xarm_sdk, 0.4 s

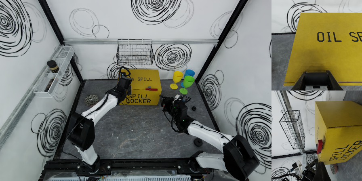R 372 -121 241, 91 36 -18, -17 -6 -98, 0. L 465 129 232, 81 -1 -58, -1 -100 0, 34. Camera -119 63 901, 64 -2 -77, -1 -100 1
right.set_servo_cartesian([372.5, -121.2, 240.9, -100.1, 0.4, -68.4])
right.set_gripper_position(0)
left.set_servo_cartesian([464.7, 129.1, 232.3, 179.8, -54.2, -0.7])
left.set_gripper_position(323)

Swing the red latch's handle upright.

right.set_servo_cartesian([409.1, -102.1, 213.6, -98.6, 0.0, -67.1])
left.set_servo_cartesian([467.6, 128.9, 232.1, 179.8, -55.2, -0.7])
left.set_gripper_position(218)
